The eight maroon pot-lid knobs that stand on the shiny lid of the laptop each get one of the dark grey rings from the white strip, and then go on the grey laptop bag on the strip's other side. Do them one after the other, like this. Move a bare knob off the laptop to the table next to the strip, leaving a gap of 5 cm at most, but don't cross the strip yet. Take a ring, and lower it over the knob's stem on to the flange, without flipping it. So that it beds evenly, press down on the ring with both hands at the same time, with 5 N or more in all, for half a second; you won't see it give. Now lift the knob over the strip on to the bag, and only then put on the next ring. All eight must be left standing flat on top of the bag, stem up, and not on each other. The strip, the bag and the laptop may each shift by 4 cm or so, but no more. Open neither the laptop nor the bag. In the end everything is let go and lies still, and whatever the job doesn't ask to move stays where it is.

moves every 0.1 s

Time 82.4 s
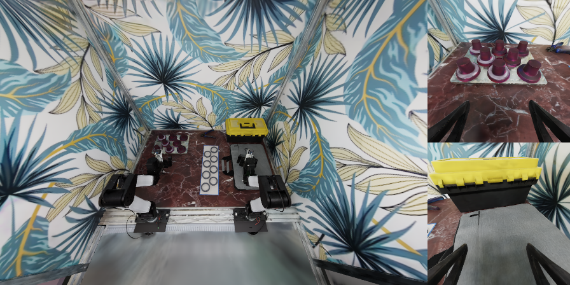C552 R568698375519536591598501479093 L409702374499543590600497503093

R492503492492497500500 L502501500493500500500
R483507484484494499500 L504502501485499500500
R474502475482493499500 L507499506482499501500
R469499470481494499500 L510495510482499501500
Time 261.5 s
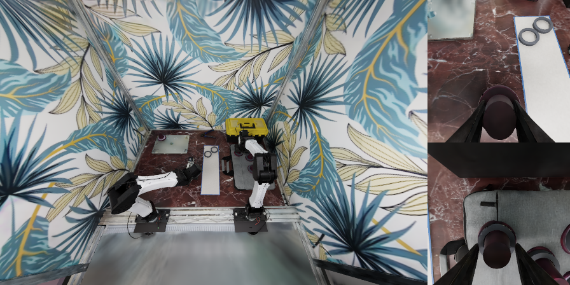C552 R558704391501594535600499499057 L467705346502577564600501496043

R492443501505502500500 L497531487502496502490
R493447502505502500500 L493523494502496502490
R480463502504503500500 L492514498503496501490
R470483500501504500500 L493507500504497501490
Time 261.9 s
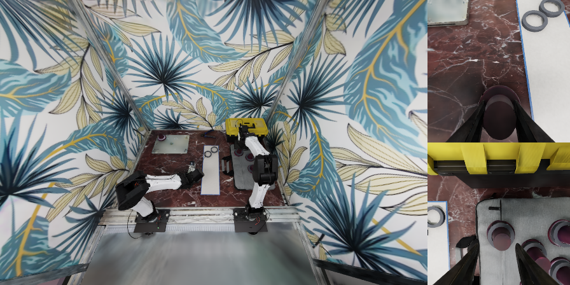C552 R554694392502593538600499498057 L467713344501578563600501497043

R469492500500504500500 L491507498503497502490
R465494502501504501500 L488510496502497503490
R466495504501505501500 L488510496502497504490
R470494504502505500500 L488509496502497504490
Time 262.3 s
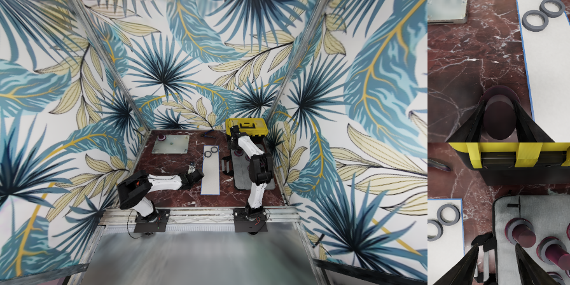C552 R541695392502593536600499497057 L468715344501577564600500498043

R467492504502505500500 L488508495501498504505
R466492503502505500500 L486509493500498505500
R470492504502505500500 L485509492499498505500
R468493503502505500511 L488501494500498504518
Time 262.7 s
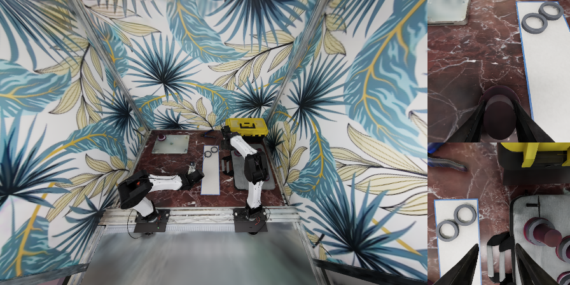C552 R529695392502593537600499496060 L468715344501576565600499499046

R466494502502506500511 L490493496500498503518
R470493503502505500505 L491489497500498503512
R468494503502505500510 L491483495500498503500
R467495503502505500510 L491478494501498502500
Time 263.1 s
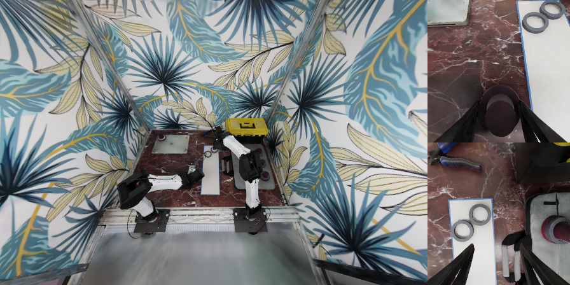C552 R517696392503593537600499494075 L468713344500577564600501499060

R471495504502505500506 L490479493501498502500
R469500503502505500511 L490475491
R469505503502505500510 L490472490500499503500
R473505504502505500505 L490472491
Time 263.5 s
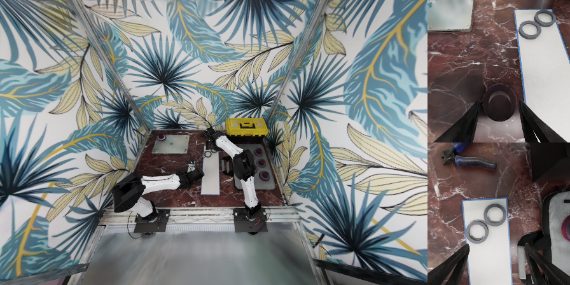C552 R505699392504593537600499492087 L468707343501576564600500498060

R471509504502504501500 L481479487495500500500
R469509506503503501500 L472489483491500498500
R471508508504503502500 L470496480488501497500
R477516506503502501500 L466501479485500495500
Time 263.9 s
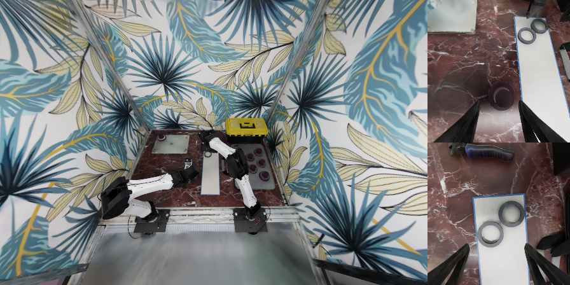C552 R495705392503593537600500492087 L464700341507579561600493499060

R483524504503502501500 L465505478483501492500
R489523505503502500500 L469506479484501492500
R495525504502502500500 L468504476483502489486
R498526504 L468504474481502487486
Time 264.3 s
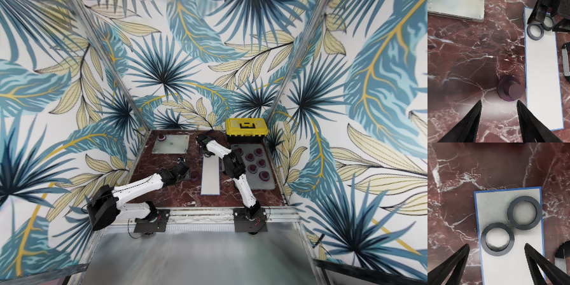C552 R492714391504593537600500491087 L455699339516585550598480503051

R501520503501500500500 L464504472479502485476
R501514503 L465503470477503483483
R500505504 L472500471479504483475
R499500505 L479498473482505484483
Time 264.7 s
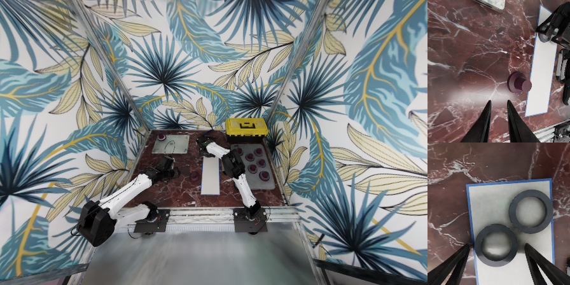C552 R492719391504593537600499491087 L442697337528588538592464513019

R500499504 L487495475486506485491
R501499503 L495494478490506489500
R501499503 L497495484492505491484
R501499502 L496496489493503493484
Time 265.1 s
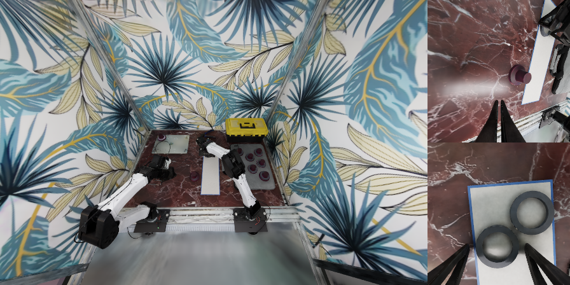C552 R492719391503593537600500491087 L439697334539587529588456516002

R501498502 L493498492494500494500
R501498502 L494501492493500495500
R501498502 L495501492493500495500
R501499502 L494501493494500495500
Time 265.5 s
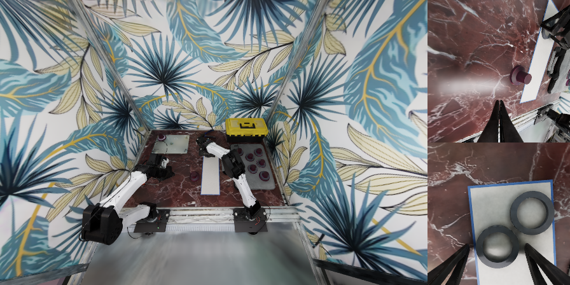C552 R492719391503593537600500491087 L436697335542587527586453520000

R501499502 L494500493494499496500
R501498502 L497500492495500497500
L500499491496501497500
L502499490497501498500
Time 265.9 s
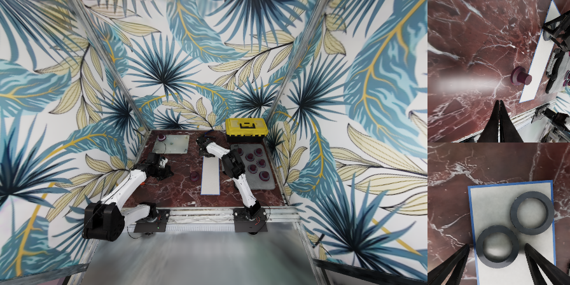C552 R492719391503593537600500491087 L434697336543587525585451522000

L501499490497501498500
L501499491497501499500
L501499491497501499500
L501499492
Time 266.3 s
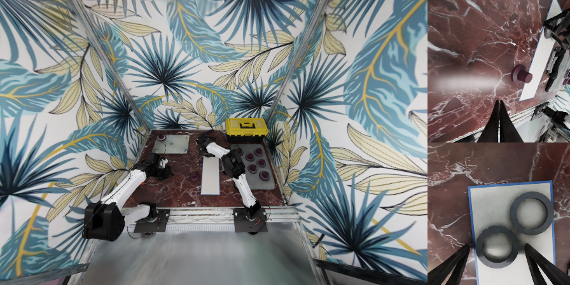C552 R492719391504593537600500492087 L435697334544587523584451522000

L501498495
L500498497
L500498499
hold
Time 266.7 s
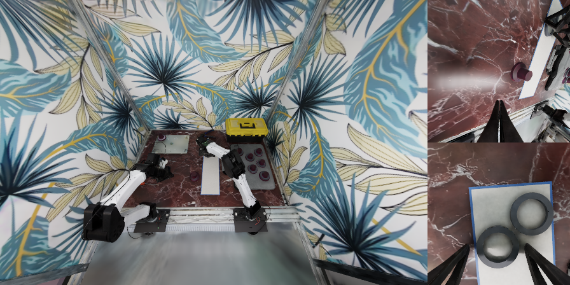C552 R492718392503593538600500492087 L435697333544587522584451523000

hold
hold
R500501499499500500476
R500501499499500500476
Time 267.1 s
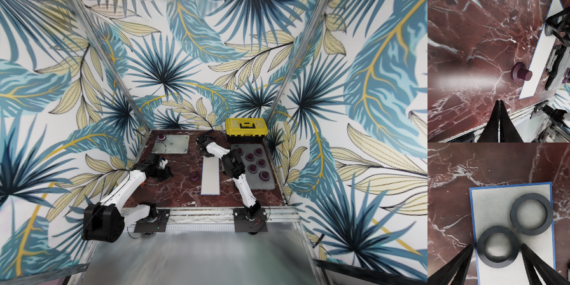C552 R492718392503592538600500492071 L435697333544587522584451523000

R501503498499500500460
R502505496498500499460
R501490497499500500460
R500475498500500501460
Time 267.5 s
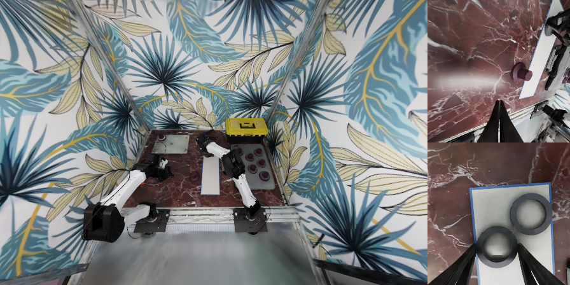C552 R492718392504593538600500492065 L435697333544587522584451523000

R500468499501500501460
R496460494502501502490
R494455487503501501490
R492459476502499501490
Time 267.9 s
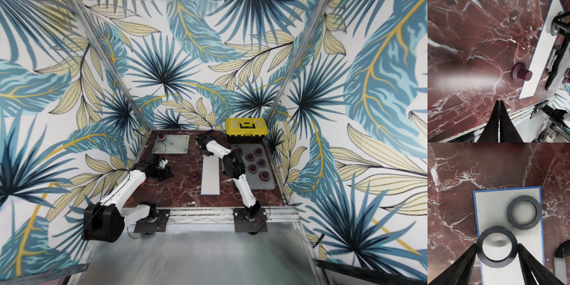C552 R492712391505593537600499492065 L435697333544587522584451523000

R486464466502496501490
R482470461502494502490
R482478460502494502490
R483483462502494502490
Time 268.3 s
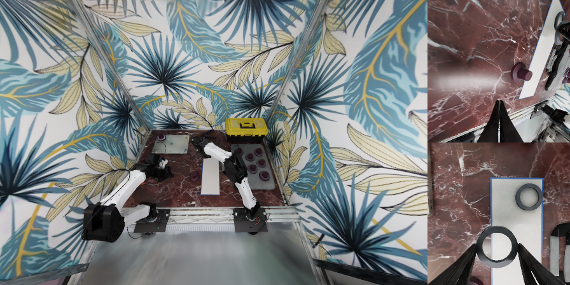C552 R486705379501592538600499500065 L435697333544587522584451523000

R483483463502495503490
R483482464502495503490
R482481464503495504490
R483482463503494503490
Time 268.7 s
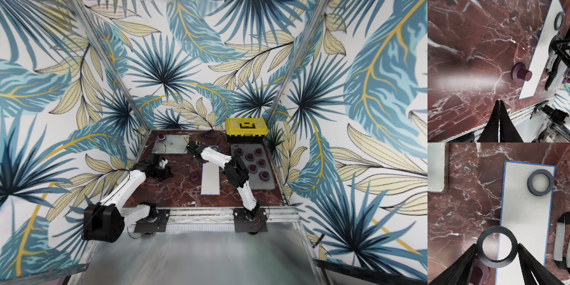C552 R480703367498593538600499508065 L435697333544587522584451523000

R483484462503494503490
R483485463502495503490
R484487463502495503490 L500500501
R485488462502495503490 L501505500
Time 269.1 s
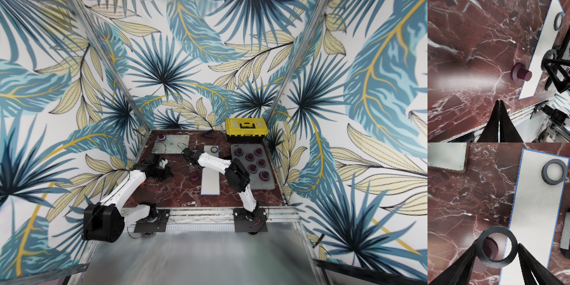C552 R474701355495592538598499517065 L435697333545587523584451522000

R486489462502495503490 L502509499499499501500
R490489474502497504490 L502510498
R491489478502497504490 L503512496497499501500
R493489481502498504490 L504514494496499501500
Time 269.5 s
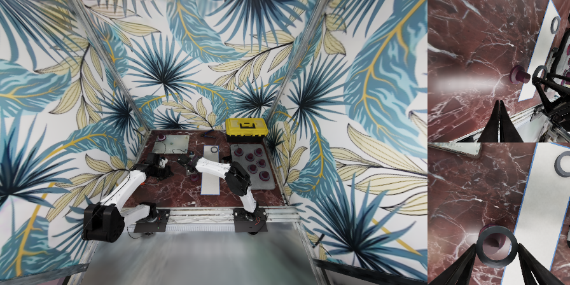C552 R470701347492592537597499524065 L435697335545586525584450522000

R493490481502498504490 L504514494496499501500
R495495486501499503490 L504513494496499501500
R498500493 L503512494497499501500
R501503498501501501490 L503511494497499501500
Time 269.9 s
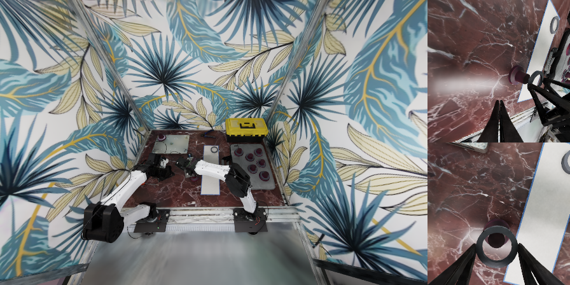C552 R468701343490592537596499526065 L436697335545586526584450522000

R501505498 L502511494496500501500
R501506498 L502510494497500501500
R502509498499501500490 L502510495497500501500
R503510497 L502510494497500501500
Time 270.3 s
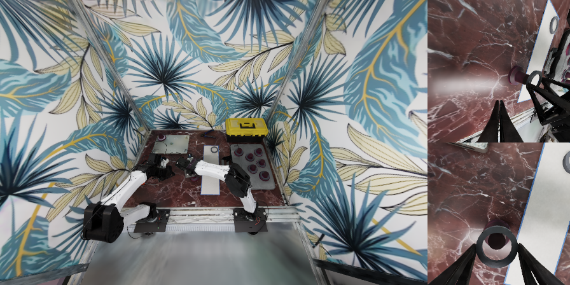C552 R468702343490592538596500526065 L437697336545585526584449521000

R502511498 L502510493496500501500
R502512498498500499490 L502510492496500501500
R503512497 L502511492496500501500
R503510497 L501509493496500501500
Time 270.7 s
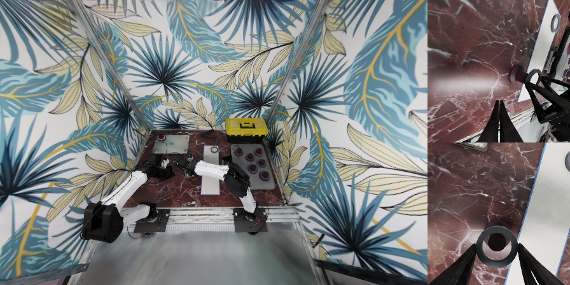C552 R467703343490592538596500526065 L437698335545586525584450521000

R502508496 L500508495497500501500
R503507497 L500507495497500501500
R503508497 L500507496497500501500
R502506497 L500505497
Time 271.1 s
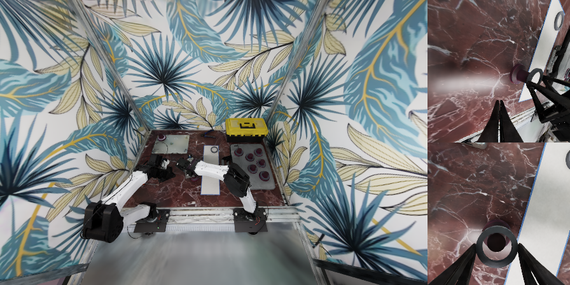C552 R468704343491592537596499526065 L437699334545586524584451522000

R500504497 L500503498
R499502498
R500501498
hold
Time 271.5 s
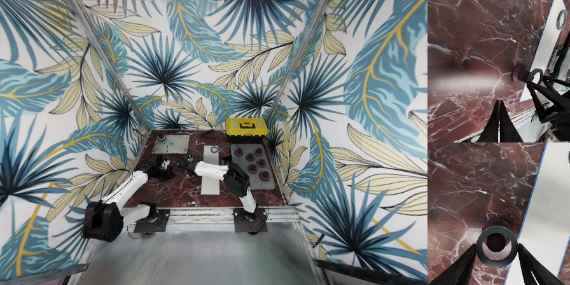C552 R468705343491593537596499527065 L437700334544587523584451523000

hold
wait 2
R499504499499500500490
R499510497497500500490 L500501500
R499515497497500498490 L500502500
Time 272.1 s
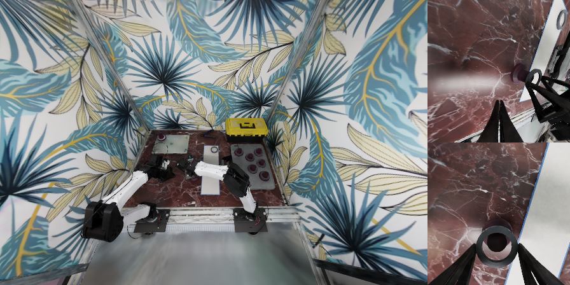C552 R468706342490593535596500527065 L437700334544587523584451523000

R499520498497500497490 L500502501
R498521500500501498490 L501502501
R497519503502501501490 L501501502
R498516504503501502490 L501501503
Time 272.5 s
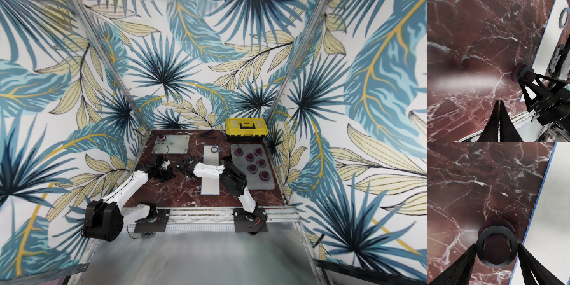C552 R468713341493594534596498527065 L437701333544587522584451523000

R499514504504502502490 L501501503
R500511504503501501504 L501502503
R501510503 L502502503
R502504503502501499514 L501502503
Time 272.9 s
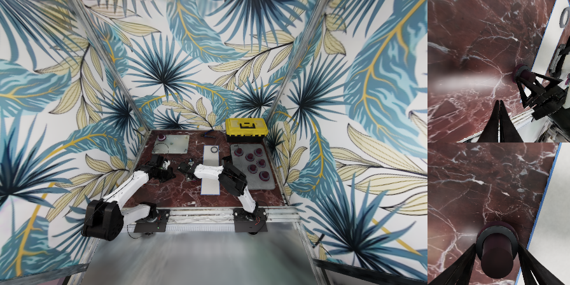C552 R468716342491593535596499527067 L438701333544587522584451523000

R504501501501501498511 L501501503
R502486501501501499512 L501501503
R501470502502501500505 L501501503
R500466503 L501501503
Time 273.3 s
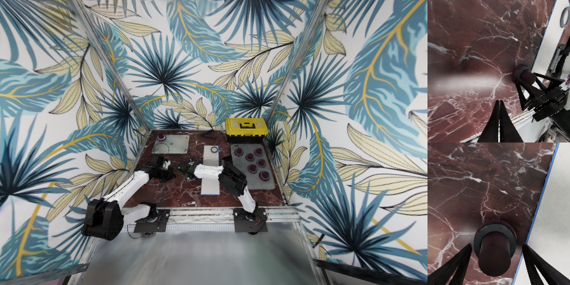C552 R469715341493594534596498527080 L438702334544587522584451523000

R495455503502501504500 L501501503
R493449501502500506500 L501501503
R493453499497499512481 L501501503
R493461497493497518481 L501501503
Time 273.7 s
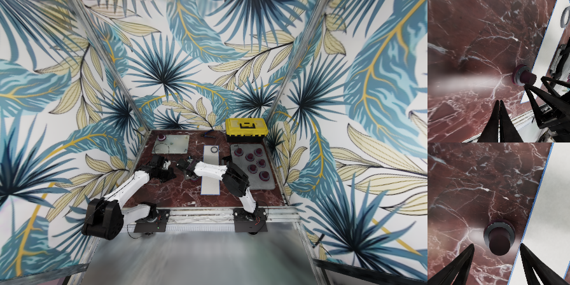C552 R466706341487593533596504527067 L438702334544587522584451523000

R501472499489496523463 L501501503501499500500
R508480502487495525473 L500501504
R511485505487494527460 L506502507502498500500
R506484505488493529473 L511503510502498500500
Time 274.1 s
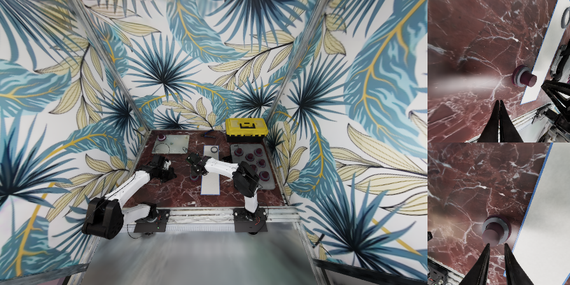C552 R473704343469593519594526524015 L439703334544587522584452523000

R504486504489493530478 L523501515504498499500
R503488505490493530492 L530498521505497498500
R500494503495494521500 L535498523506497498500
R496498500500495514500 L536498526506496497500
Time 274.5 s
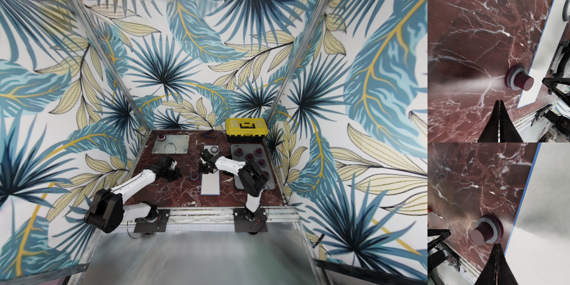C552 R480708345452587508587546518000 L449706335544587520585452521000

R489504497502496508500 L534498526506495497500
R486512494501497504500 L533498526506495497500
R479505498503498504500 L529499523505496497500
R474501501503499504500 L527499521505497498500
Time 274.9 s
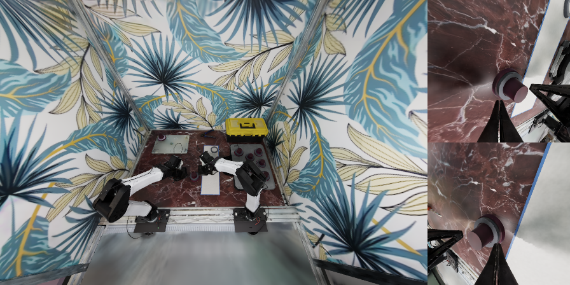C552 R477712343449586507585549520000 L458710338544587521585452522000

R476497502503499503500 L522497520505497498500
R479494504504500503500 L519495518505498498500
R485496504503500503500 L512500513504498498500
R490499503503500502500 L506505508503498499500
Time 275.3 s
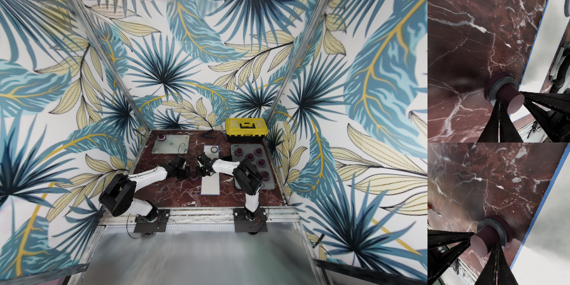C552 R474713342449586506585549520000 L462712340544587522585452523000

R493501502 L504507505
R494505501 L504508504
R495507499501499501500 L504507505
R495507499 L504504507
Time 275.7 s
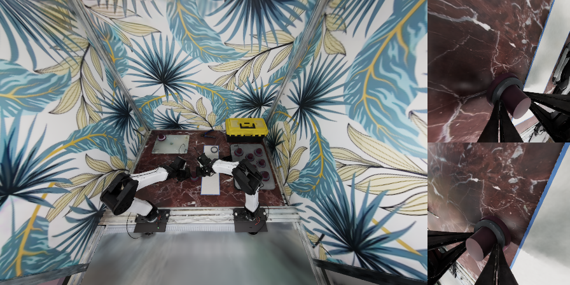C552 R474715342450586507585548520000 L462714340543587522585452523000

R494507499 L504506506502500499500
R494509499 L504509505
R494511499 L504510506
R495512499 L503512505
R496513500500498502500 L503514504
R496513500 L503514504
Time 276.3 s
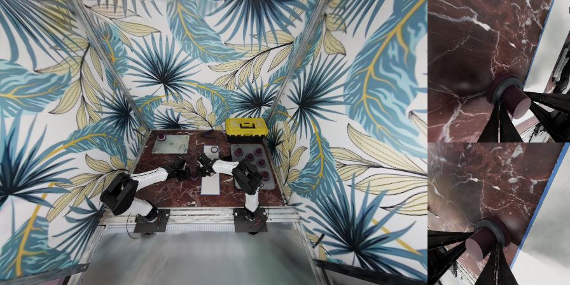C552 R474715342449586507585549520000 L462714340544587523584452523000

R496513500 L503514504
R496513500 L503514504
R496513500 L503514504
R496513500 L503514504
R496513500 L503514504
R496513500 L503514504
R496513500 L502514505
R496513500 L503514504
R496513500 L503514504
R496513500 L503513504
R496513500 L503514504
R496513500 L503514504
R496513500 L503514505
R496513500 L503513505
R501493504 L499495502500501499500
R506472508502498502500 L496476499501501498500
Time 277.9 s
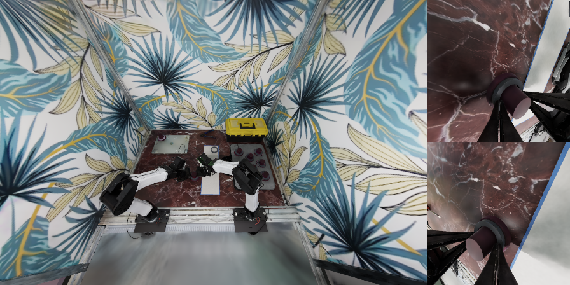C552 R474715342448585506584550520000 L462714340544587523584451523000

R510460511502499501500 L490469497
R511448511503499501500 L487463496501502498500
R506448510509501496514 L482460500502503498500
R503458506513501489512 L477462499501503499500
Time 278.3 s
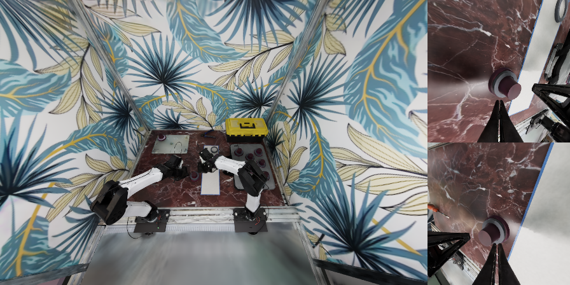C552 R477704346450586509586548519007 L458705339544586524584451523000

R501480503513502483537 L472465503501504499500
R498496499512502479528 L470467509502504498500
R496501499512503479540 L470478517500504499500
R495504501513505479526 L471488521499505499500
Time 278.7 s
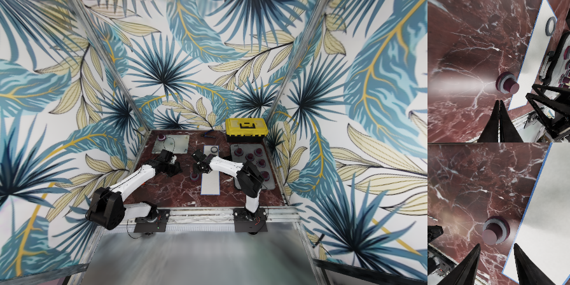C552 R474703344465592519592530525058 L447698343544586525584450524000

R494503501514505480530 L472492525499505500500
R492499503515505481517 L472494527500505500500
R491501504515505482509 L473491530504505503500
R490503504515504483500 L473490532508505506500
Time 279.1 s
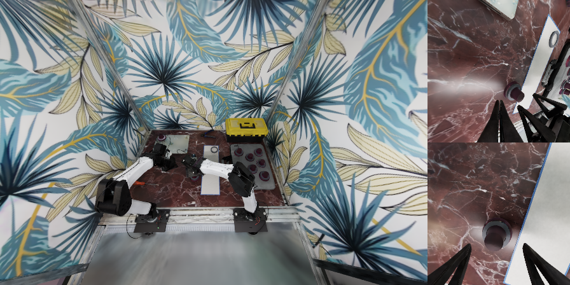C552 R469705343482594530596510526081 L437697352542588523585453524000

R494511502511503488500 L474490535511505507500
R497517501507503493500 L473491539512504508500
R500515502504503497500 L471492543512503509500
R499514503503502499500 L471492546512503509500
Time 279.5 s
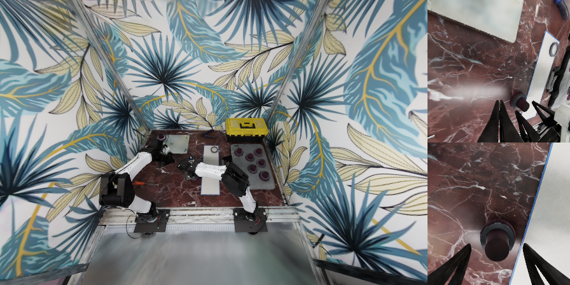C552 R468711342490593535597501525082 L430697362537588529588457519000

R499510502503501499500 L470492547513503509500
R499507502503501499500 L470492548513503509500
R499503502503500499482 L470492548512502510500
R499502501502499499482 L470491548512502510500
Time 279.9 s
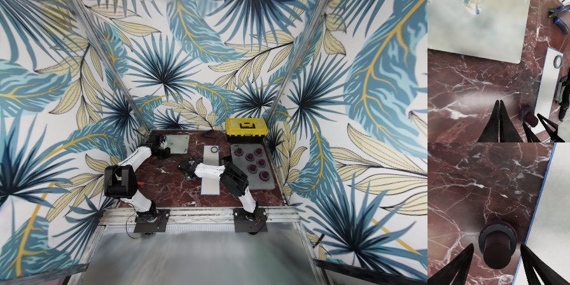C552 R468713342490593535597502525069 L422697375530589535592463514000

R500501501502499499491 L470491547512502510500
L469491545512502510500
L469492545512502510500
L469492545512502510500
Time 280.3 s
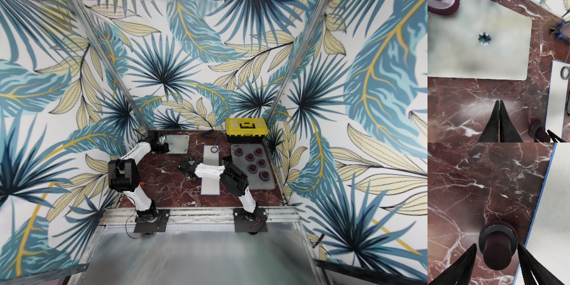C552 R468713342489593535597502525064 L415697386524588542595470510000

L469492546512502510500
L468491546512502510500
L468490546512502510500
L468491545512502510500
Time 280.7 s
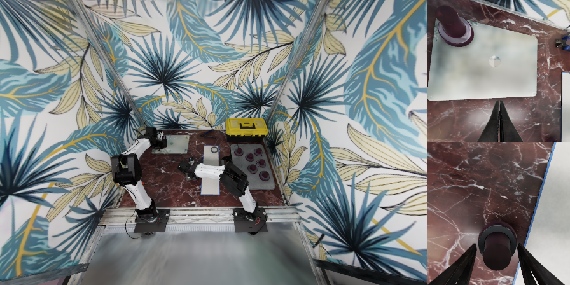C552 R468713343490593536597501526064 L407697398518586548597477507000

L468491545512502510500
L468492544512502510500
L467491545512502510500
L467491545512501510500
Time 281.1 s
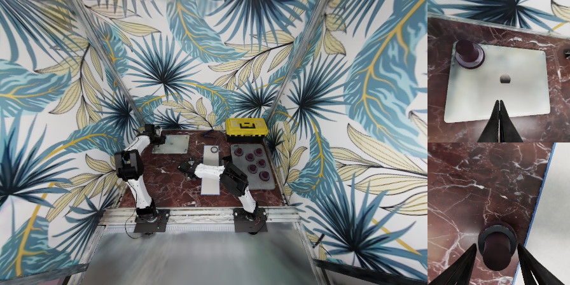C552 R468713343490593536597500526064 L400697410512583555599484503000

L467490545512501510518
L467491544512501511518
L467491543512501511531
L467491542511501510518
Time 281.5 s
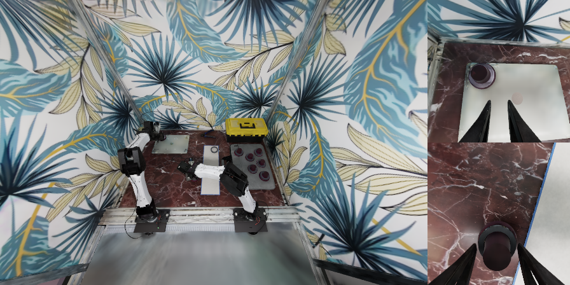C552 R468713343490593536597500526064 L392697422506579561600492501029

L473491532509501508510
L475492529509501507519
L477493525508501507518
L477494527508501507509
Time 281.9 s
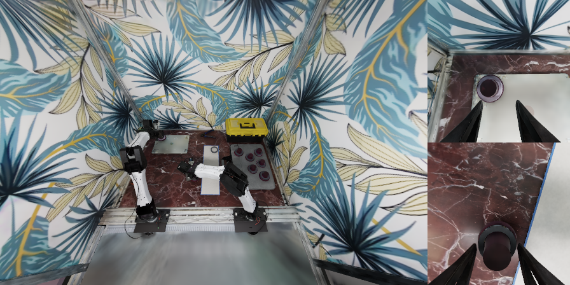C552 R468713343490593536597500526064 L388697429503576565600497499051

L479494524508500506500
L483498517506500504519
L486500512504500503519
L488501511504500502510
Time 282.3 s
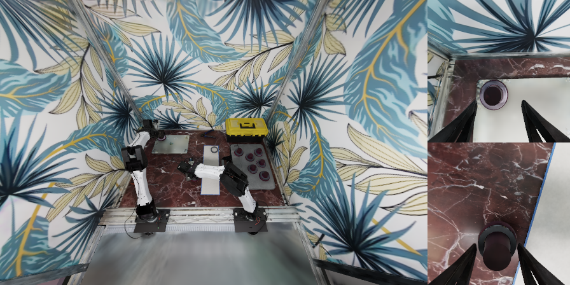C552 R468713343490593536597500526064 L386699432502575566600499499070

L488502510504500502500
L488502509503499501500
L488503509503500501500
L489503509
